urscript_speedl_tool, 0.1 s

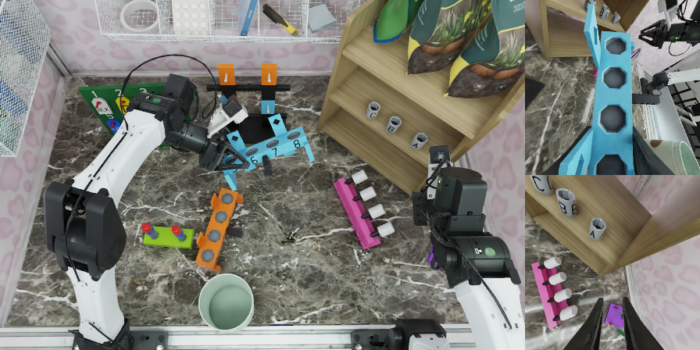R 357 680 267, 33 67 66, 92 -37 -9, 25. L -38 710 354, 87 46 -18, 12 -55 -83, 45. Camera 896, 0 91 40, 100 -1 0

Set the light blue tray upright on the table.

speedl(in_tool([0.000, 0.000, 0.000, 0.00, 0.00, 0.00]), a=5) # right
rq_move(186) # right
speedl(in_tool([0.028, -0.037, 0.147, 0.51, -0.37, 0.59]), a=5) # left
rq_move(255) # left
